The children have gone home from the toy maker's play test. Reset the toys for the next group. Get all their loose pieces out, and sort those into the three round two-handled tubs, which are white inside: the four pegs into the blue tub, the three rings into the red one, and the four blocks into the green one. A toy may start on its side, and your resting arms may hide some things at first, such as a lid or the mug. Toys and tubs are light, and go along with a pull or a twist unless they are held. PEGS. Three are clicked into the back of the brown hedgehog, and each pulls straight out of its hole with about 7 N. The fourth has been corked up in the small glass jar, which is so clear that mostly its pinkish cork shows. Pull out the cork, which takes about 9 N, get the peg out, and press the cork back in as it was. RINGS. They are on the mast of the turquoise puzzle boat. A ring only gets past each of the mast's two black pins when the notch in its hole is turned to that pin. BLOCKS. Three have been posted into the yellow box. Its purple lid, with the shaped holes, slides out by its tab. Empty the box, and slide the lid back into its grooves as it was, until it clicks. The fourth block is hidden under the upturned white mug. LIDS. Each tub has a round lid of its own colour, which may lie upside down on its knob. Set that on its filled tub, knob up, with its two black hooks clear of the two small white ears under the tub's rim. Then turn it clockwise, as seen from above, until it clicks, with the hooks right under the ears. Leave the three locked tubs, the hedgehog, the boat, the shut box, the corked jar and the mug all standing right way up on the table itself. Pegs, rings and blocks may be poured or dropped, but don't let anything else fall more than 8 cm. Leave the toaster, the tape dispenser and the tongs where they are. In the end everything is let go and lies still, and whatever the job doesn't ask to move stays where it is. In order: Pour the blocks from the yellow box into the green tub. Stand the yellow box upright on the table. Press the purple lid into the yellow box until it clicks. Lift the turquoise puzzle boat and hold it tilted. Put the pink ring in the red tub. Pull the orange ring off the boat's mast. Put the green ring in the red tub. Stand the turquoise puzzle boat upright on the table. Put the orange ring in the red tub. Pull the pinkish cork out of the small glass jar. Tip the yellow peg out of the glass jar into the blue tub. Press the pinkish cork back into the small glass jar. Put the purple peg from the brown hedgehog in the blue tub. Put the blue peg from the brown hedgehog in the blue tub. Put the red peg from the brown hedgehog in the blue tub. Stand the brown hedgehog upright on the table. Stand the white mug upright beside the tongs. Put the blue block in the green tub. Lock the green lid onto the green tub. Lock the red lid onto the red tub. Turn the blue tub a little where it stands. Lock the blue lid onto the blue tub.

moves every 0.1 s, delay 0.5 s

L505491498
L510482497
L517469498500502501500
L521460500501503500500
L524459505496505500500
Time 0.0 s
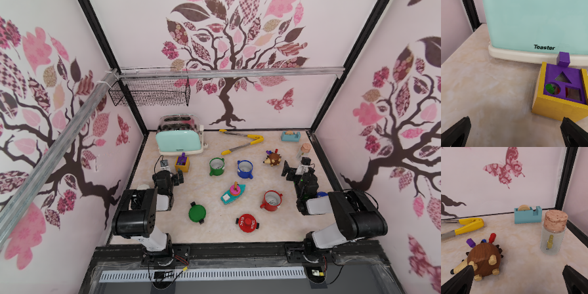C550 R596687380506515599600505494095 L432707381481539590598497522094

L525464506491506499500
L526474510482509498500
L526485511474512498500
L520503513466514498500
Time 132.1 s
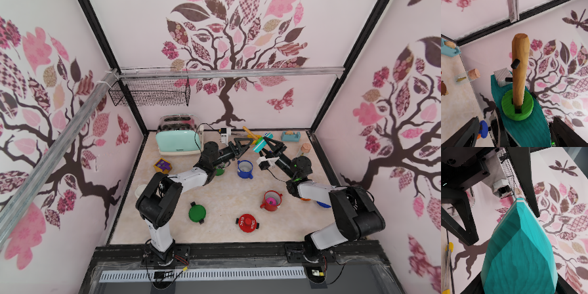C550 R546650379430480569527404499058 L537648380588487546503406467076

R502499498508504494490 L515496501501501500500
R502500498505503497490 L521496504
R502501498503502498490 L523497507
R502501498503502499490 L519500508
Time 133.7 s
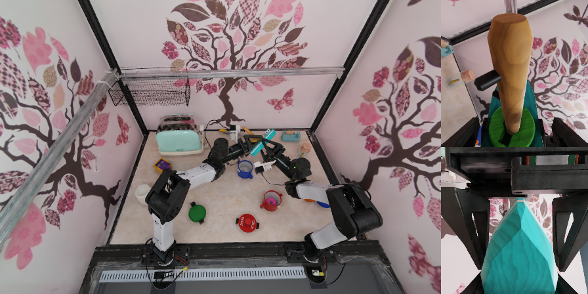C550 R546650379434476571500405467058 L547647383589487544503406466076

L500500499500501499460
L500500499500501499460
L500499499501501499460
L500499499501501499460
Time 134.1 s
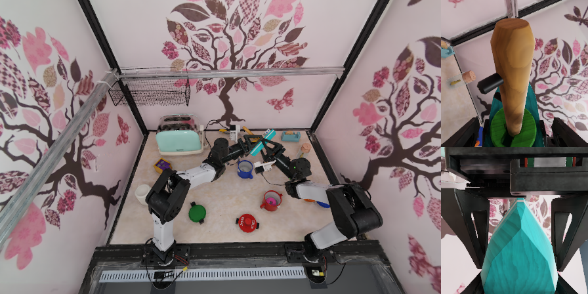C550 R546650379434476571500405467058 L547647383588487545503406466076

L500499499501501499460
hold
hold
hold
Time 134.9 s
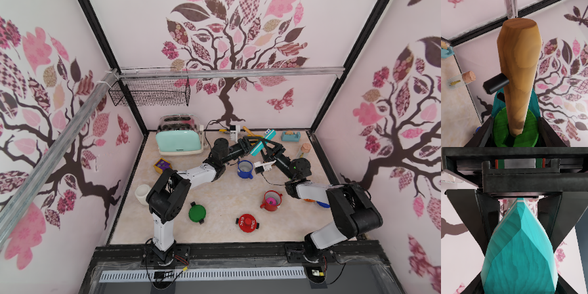C550 R546650379434475571500406467058 L547647383588486545503406465044

hold
L496499503
L492496506
L489495508
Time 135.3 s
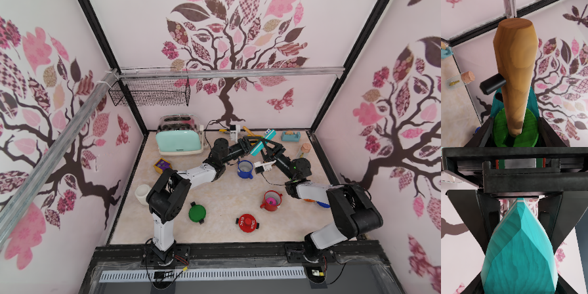C550 R546650378434475571500406467058 L547647383588486544502406465044

L486493511
L484491515
L484490516500498500490
L488493512
L493495507
R500500501490495510490 L497497505
R500501500479491519490 L497497504
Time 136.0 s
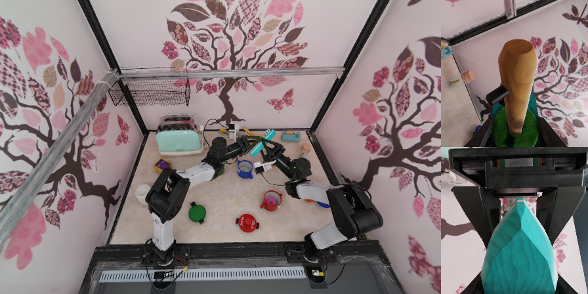C550 R546650378433476570500405467058 L544646385589485543502406465044

R499501500465484532490 L497497504
R498501499455479541490 L497497504
R497501499448476546490 L497497504
R496501499445474548490 L497497503
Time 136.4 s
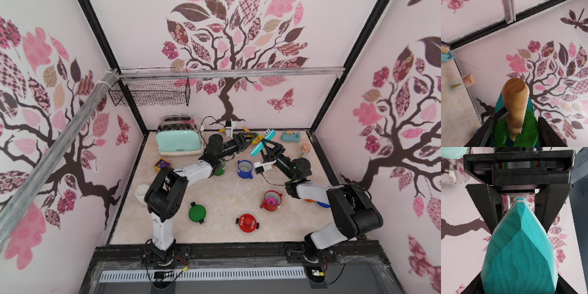C550 R546650378433476570502405469058 L542645386589485543502407464044

R497500499445474548490 L498497502
R497499500447474547490 L499497501
R496498500454477541490 L499496501
R497498500461481535490 L499496501
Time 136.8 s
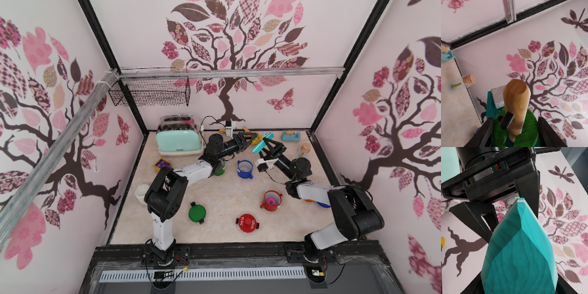C550 R546649378430479569536407508058 L542645387589486543502406465044

R497498501472486525490 L499497500
R497499501480489517490
R497499502489493510490
R497499502494495505490
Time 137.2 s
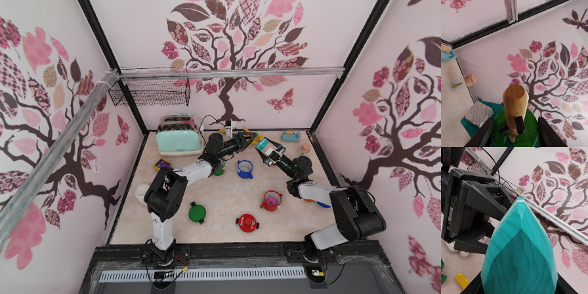C550 R547649378425480563563448558058 L542645387589487543503406466044

R497498502497496502490 L500496505
R497499502499497501490 L500494509499500499490
R498499502 L496492513
R497502502 L492494515
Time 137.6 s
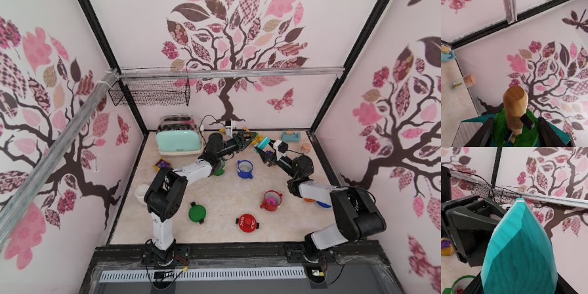C550 R548648378423479561564478573058 L542645387589486544502406466044

R496505501499498498490 L489498516
R496506501498498498490 L488499516
R497507501 L494502511
R498506500 L498503507
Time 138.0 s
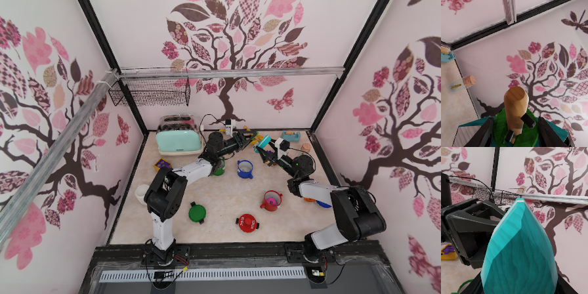C550 R548646379424477561565481574058 L542642389589486544502406466044

R498505500 L501503503
R498504499 L501502503
R498503499 L501501502
R498502499 L501501502
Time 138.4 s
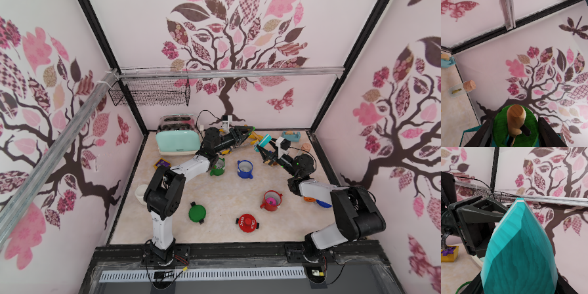C550 R548646379424477561565481574058 L537640393588486544502406466044

R498502498
R498501498 L501498501
R497500498 L500497500
R497500498 L500498500
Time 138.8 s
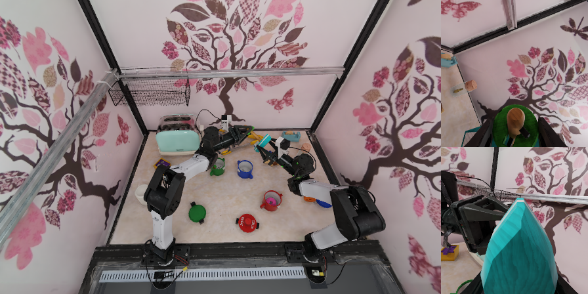C550 R548647380424478561564482574058 L537641394589487544502406467044

R497500498 L500497500
R497500498 L500497500
R497500498 L500498500
R497500498 L500498500
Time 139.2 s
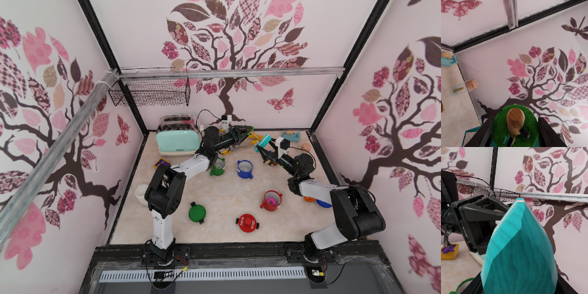C550 R549648380424479561565482574058 L538642394589487544502405467044

R498500499511503491490 L500498500
R499500499521508482490 L500498500
R500499500535514469490
R500500500544519460490
R500500500548522456490
R500500499550523455490
R500500498544520460490
R500501497538517466490
R500502497527512475490 L501502499
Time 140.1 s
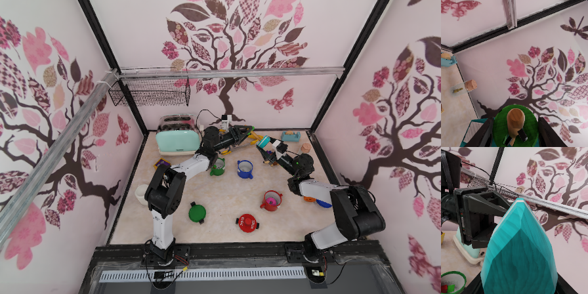C550 R548647380425480563563449558058 L538641394589486544502406467044

R499503497519509483490 L501502499
R499503497511505490490 L501502499
R499503497506503495490 L501502499
R499503497503502498490 L496502501500500501490
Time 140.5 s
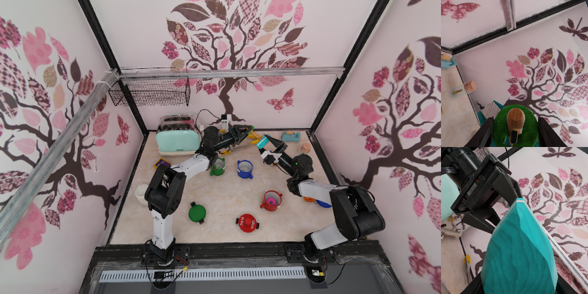C550 R547648380430479568541410515058 L537641394589485544501406466044

R499504497 L491502503
R499504497 L487501505501499501490
R499503497 L483501508
R500503498 L480499512
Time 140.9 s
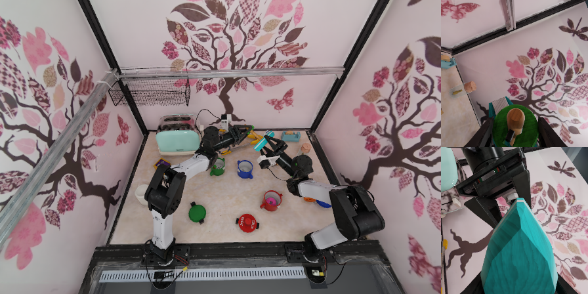C550 R547648380431479569528404498058 L537641394589485544501406466044

R500502499 L477497516500497501490
L477495517500497501490
L480494516
R502500501 L482495516
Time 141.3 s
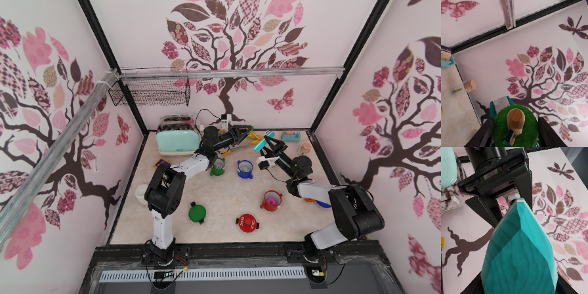C550 R547648379432478570527404496058 L537641394590486542501406466044

R502500502 L482497516499498500490
R502501502 L486499513
R503500503 L490503508
R507495505501504502490 L497510503497500502490
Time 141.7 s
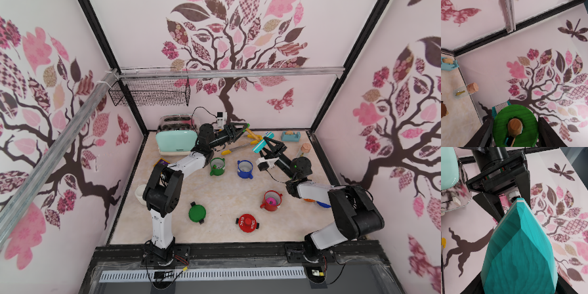C550 R546649379432478569528404496058 L531639398589485543502406465044

R509493506501505502490 L499513501496501502490
R509493506502505502490 L499513501496501502490
R508493505502505502490 L499513501496501502490
R506493504502503502490 L500513501496501502490
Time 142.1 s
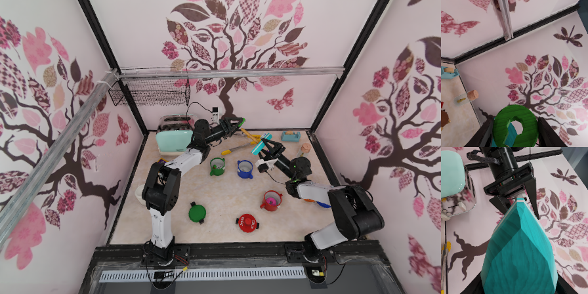C550 R545651377428481566526403500058 L527635402587483545501408462044

R504494502502502502490 L500513501496501502490
R502494501 L500512501497501502490
R502495501 L499510501497501502490
R501496500 L500508500
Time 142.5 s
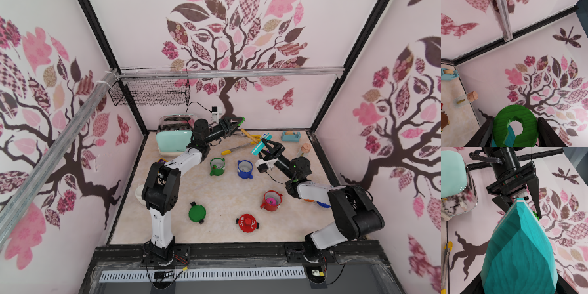C550 R545650378429480568526403499058 L527635402587482545501408462044

R500497500 L500505499
R500498500 L500503499
hold
hold
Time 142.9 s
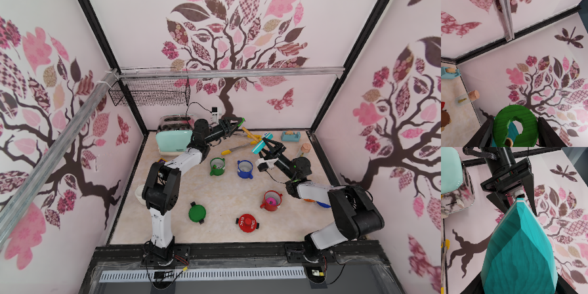C550 R546650378430479569527404498058 L526637402588484546502407464044

hold
hold
L494503495502498500490
L489506490502497500490
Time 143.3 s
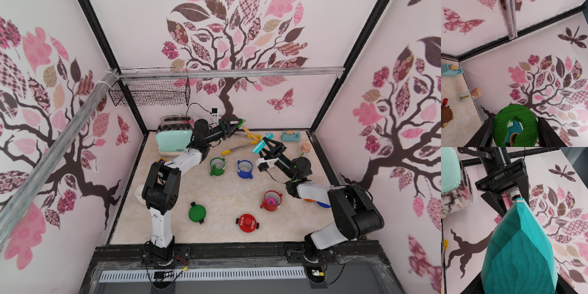C550 R546649378431478569528404497058 L526638402588486545503406466044

L484507485504496500490
L480493480508496499490
L477480475514495498490
L476475472517495498490
L474482467520495499490
L473492463521494501490
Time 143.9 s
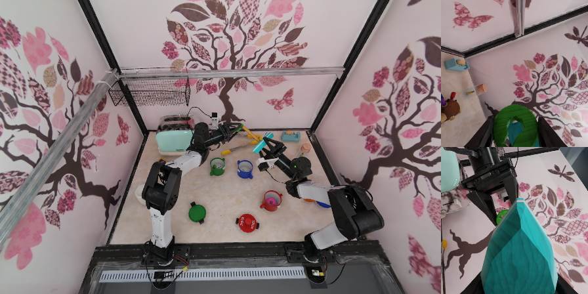C550 R546649378431478569528404497058 L525649401588492547506404473044

L474504454525495504490
L476510448529497506490
L486512443535501509490
L494513442539504510490
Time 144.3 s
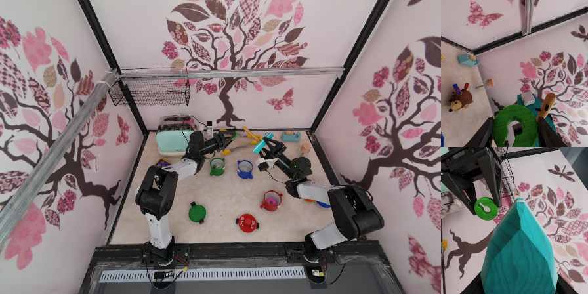C550 R546649378431478569528404497058 L518653393587492549509406468044

L510513443542509512490
L523513443544513513490
L539515448544517514490
L547523451541518516490
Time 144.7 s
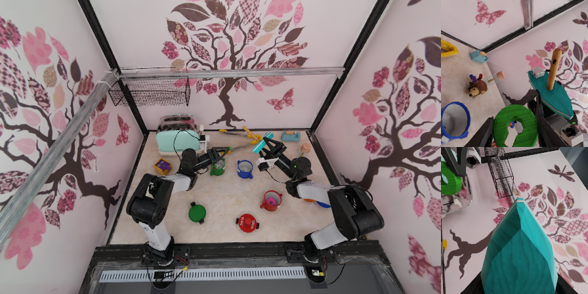C550 R546649378431478569528404497058 L510667378586493550518412457044

L554523458538519516490
L557523463535520517490
L561522472531520517490
L563522479527519517490
